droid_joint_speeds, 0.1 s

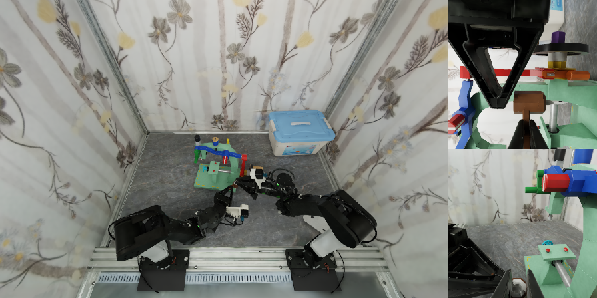R joints 32 91 27 65 -44 0, 262 -6 199, 25 97 3, 97 -25 3, 16. L joints -65 85 17 65 -37 87, 240 31 171, 88 -47 -3, -4 0 -100, 6. Camera -126 60 897, 63 0 -78, 0 -100 0

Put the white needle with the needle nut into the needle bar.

[-0.20, -0.36, -0.14, -0.25, -0.20, 0.00, 0.84, 0.17, -0.19, -0.07, -0.03, -0.07, -0.11, 1.00]
